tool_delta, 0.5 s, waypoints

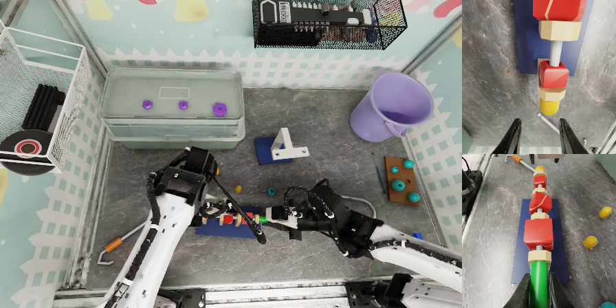R 148 665 88, -82 57 6, 7 -1 100, 19. L -68 639 111, -6 100 2, -3 2 -100, 36. Camera 750, 6 91 40, 100 -7 0

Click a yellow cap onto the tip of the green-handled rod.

R498501499499499501481 L464508481497498504501
